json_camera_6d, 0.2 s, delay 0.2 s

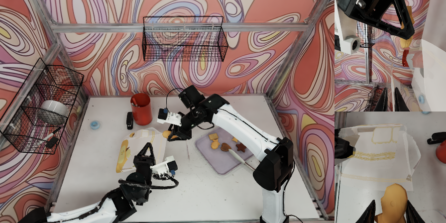R 14 96 787, -62 53 58, 6 -71 70, 43. L -70 131 738, 10 -78 61, 8 62 78, 11. Camera 890, -1 -64 -77
{"right": {"position": [0.014, 0.096, 0.787], "rotation": [-0.784, -0.468, -0.408, 0.059, -0.710, 0.701], "gripper": 0.043}, "left": {"position": [-0.070, 0.131, 0.738], "rotation": [0.992, 0.031, -0.126, 0.079, 0.622, 0.779], "gripper": 0.011}}

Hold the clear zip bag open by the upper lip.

{"right": {"position": [0.012, 0.092, 0.785], "rotation": [-0.780, -0.466, -0.419, 0.058, -0.719, 0.692], "gripper": 0.000}, "left": {"position": [-0.070, 0.131, 0.738], "rotation": [0.992, 0.031, -0.126, 0.079, 0.622, 0.779], "gripper": 0.000}}
